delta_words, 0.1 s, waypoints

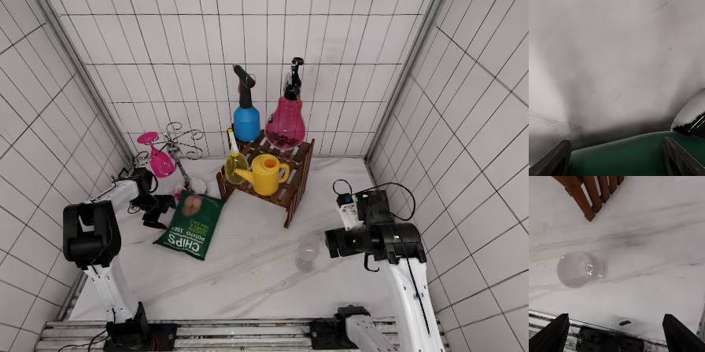R 220 643 319, -10 89 44, 98 0 22, 87. L -370 854 517, 26 96 13, 25 -19 95, 82. Camera 887, 0 76 65, 100 0 0

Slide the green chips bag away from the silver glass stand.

R left 2 down 1 away 7 tipaway 2 ccw 1 tipleft 1 open 1 L right 77 up 4 near 32 tipnear 7 cw 1 tipleft 2 close 1
